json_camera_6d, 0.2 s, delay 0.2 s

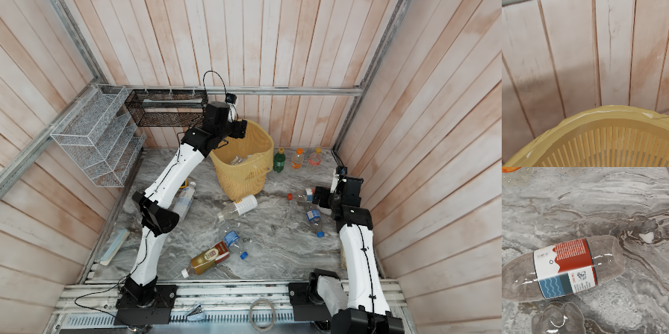R 298 101 777, 15 -12 98, 98 16 -13, 94. L -65 -182 815, 28 -45 85, 94 30 -16, 84. Camera 882, 1 -64 -77
{"right": {"position": [0.298, 0.101, 0.777], "rotation": [0.140, -0.980, -0.143, 0.979, 0.158, -0.126], "gripper": 0.094}, "left": {"position": [-0.065, -0.182, 0.815], "rotation": [0.181, -0.845, -0.504, 0.942, 0.295, -0.157], "gripper": 0.084}}

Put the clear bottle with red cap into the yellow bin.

{"right": {"position": [0.298, 0.101, 0.777], "rotation": [0.138, -0.980, -0.143, 0.980, 0.156, -0.126], "gripper": 0.095}, "left": {"position": [-0.167, -0.162, 0.794], "rotation": [0.152, -0.925, -0.349, 0.971, 0.206, -0.121], "gripper": 0.094}}
